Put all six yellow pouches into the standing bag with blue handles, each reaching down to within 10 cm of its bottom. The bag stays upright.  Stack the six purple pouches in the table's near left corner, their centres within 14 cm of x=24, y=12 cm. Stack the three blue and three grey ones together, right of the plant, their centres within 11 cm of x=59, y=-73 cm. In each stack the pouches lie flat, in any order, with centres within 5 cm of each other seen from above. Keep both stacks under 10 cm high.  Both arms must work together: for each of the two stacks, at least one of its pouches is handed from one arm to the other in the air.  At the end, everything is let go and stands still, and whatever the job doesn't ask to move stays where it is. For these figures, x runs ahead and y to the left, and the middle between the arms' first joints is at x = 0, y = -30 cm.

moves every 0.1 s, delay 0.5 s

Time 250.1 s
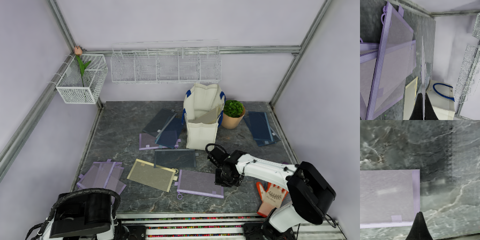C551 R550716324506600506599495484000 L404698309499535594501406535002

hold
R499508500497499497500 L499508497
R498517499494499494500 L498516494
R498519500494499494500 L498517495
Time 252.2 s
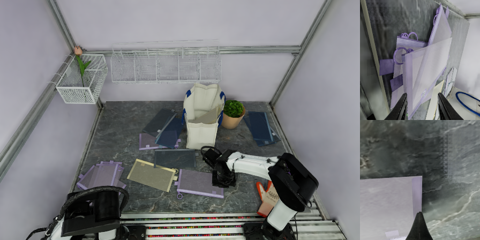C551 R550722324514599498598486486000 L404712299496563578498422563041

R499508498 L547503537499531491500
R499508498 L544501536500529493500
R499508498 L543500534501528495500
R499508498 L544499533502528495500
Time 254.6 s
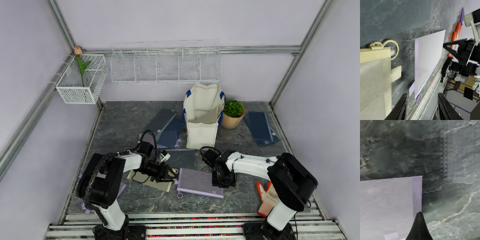C551 R550723324514599499598486486000 L492712329583553486553416496041

R499508498 L500502503
R499508498 L500502501
R499508498
R499508498
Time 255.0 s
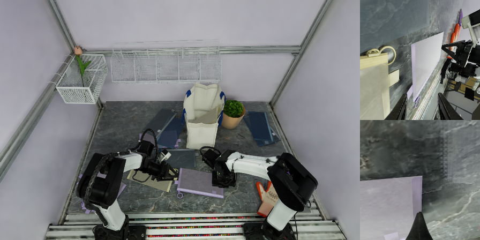C551 R550723324514599499598486486000 L493711330584553487553415494041

R499508498
R499508498
R499508498
R499508498
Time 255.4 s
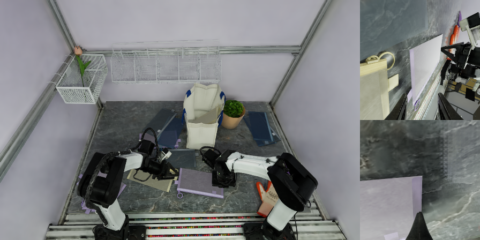C551 R550723324514599499598486486000 L493711332584553488552415493041

R499508498 L502511499
R499508498 L504522499500502500500
R499508498 L505519498
R499508498 L504511497
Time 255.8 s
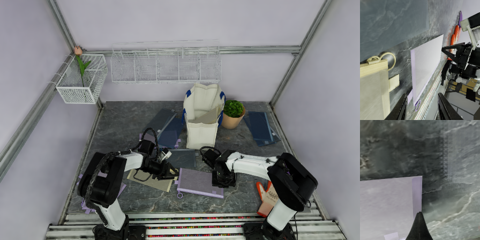C551 R550723324514599499598486486000 L493712332584554488553416493041

R499508498 L505501498
R499508498 L507499497
R499508498 L515500495
R499508498 L522500493
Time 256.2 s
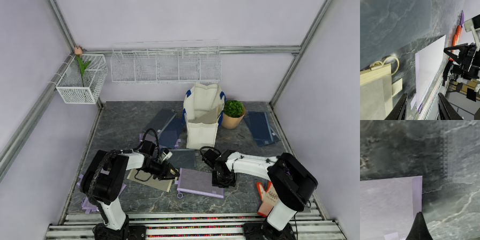C551 R550723324514599499598486486000 L494715332583554487553416493041

R499508498 L526500492
R499508498 L526500494
R499508498 L516499499500497499496
R499508498 L507499502500496499500
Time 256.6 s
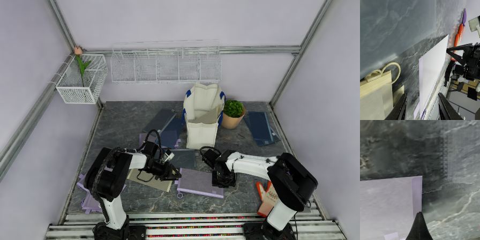C551 R550723324514599499598486486000 L497717332583554486553416492041

R499508498 L500500502500497499500
R499508498
R499508498 L498501499
R499508498 L498501498
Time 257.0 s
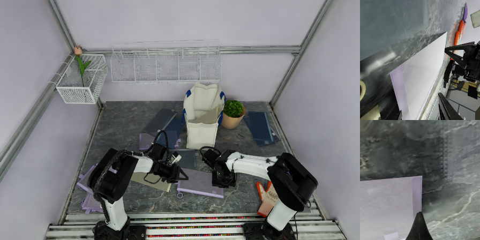C551 R550723324514599499598486486000 L505717329583554484553416491040

R499508498 L499494498500499497483
R499508498 L501486499499499494483
R499499499 L503475500499500490477
R499490499 L506463501500500485486
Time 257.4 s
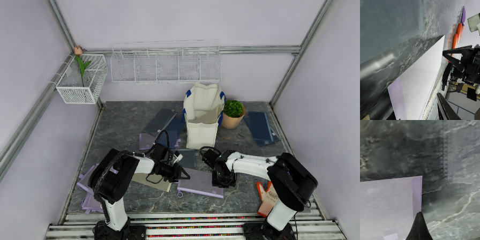C551 R550723324514599499598486486000 L507716330583553486553415492038

R505477496 L506462501500500485485
R511465492 L502474500498499490491
R521458486 L499485500498499496500
R526455483 L497490500
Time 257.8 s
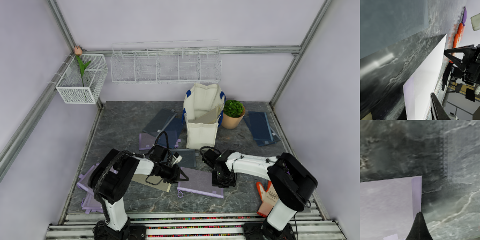C551 R550723324515599499598485486000 L506717329584552486552415494018

R514465487502503504540 L498478501
R500475492505506507540 L498467501
R486483497508509511528 L473468509502492494498
R477487500510511514500 L448474518504485491498
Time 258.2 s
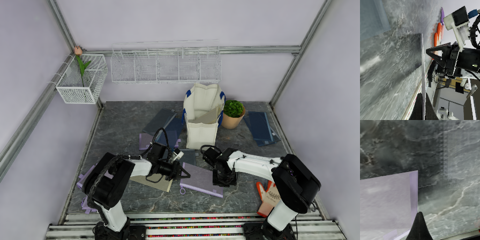C551 R551717323514599499598486486000 L509706329591539485539408493003

R469490502511512517500 L427487518504479489498
R465493503512513518500 L423494512505478488498
R460496505512513519500 L427493504508478488498
R457497506512514520500 L429490503511476488498
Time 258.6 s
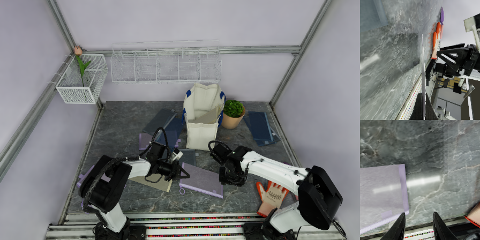C551 R554707322509599504598491483039 L508703329591539486539408495002

R454497508512514522500 L432489501514475490498
R452497509513514523500 L434490500514474492498
R450496510513515523500 L437491498514474494498
R449496510513515524500 L439491496513473496498
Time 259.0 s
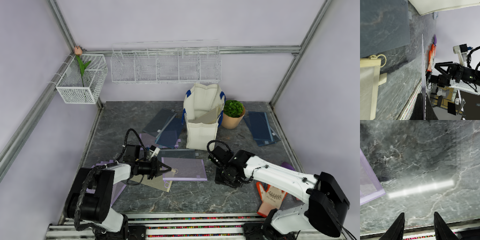C551 R545704322497599514597506475041 L484701336593533513533406505002

R448497510512515524500 L440490493512473498498
R450500510511515523500 L440489492511472500498
R451501508511515523500 L438484489509472501498
R451499508511515525500 L438482486506472501498
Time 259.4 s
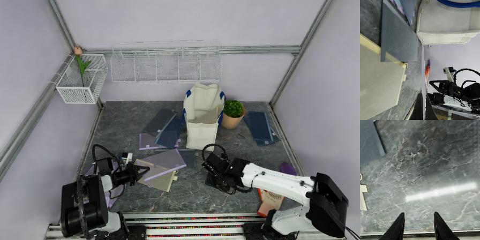C551 R532705322483595525592525469041 L459702337585525547523403510002

R452499506511515526500 L439475479504472500498
R452498506510515526500 L441468474502472500498
R453499505510514527500 L452470465500472498498
R455499503509514528500 L466476458498472495498
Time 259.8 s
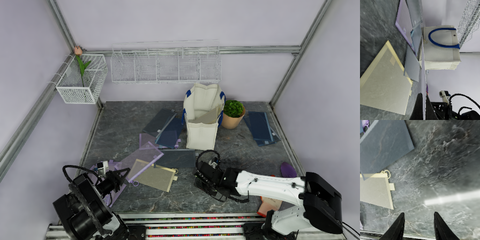C551 R517706322468587537582545464041 L436702336562520576519402511002

R461500502508514527500 L483491456493476492498
R465499502508513526500 L492501459489480491498
R473496503507512523500 L500507468488488493498
R480494503505510519500 L505510475489494493498
